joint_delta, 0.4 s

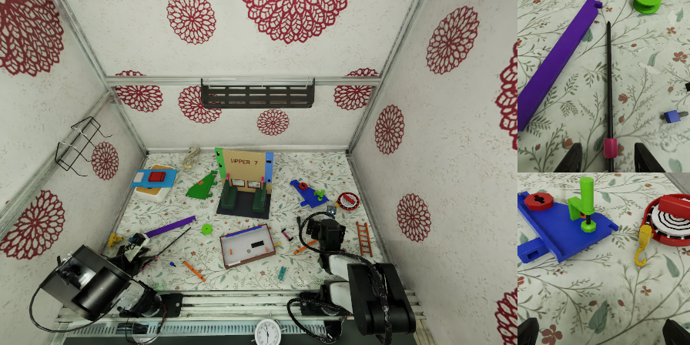R joints 1 70 6 28 13 9, 287 -337 46, 82 -21 -54, -25 -97 0, 93. L joints 62 75 28 -56 45 109, 159 353 54, 54 -48 -69, -68 -74 -2, 40. Camera -130 -64 879, 64 0 -77, -1 -100 0

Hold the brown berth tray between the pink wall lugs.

L507506498489522515499
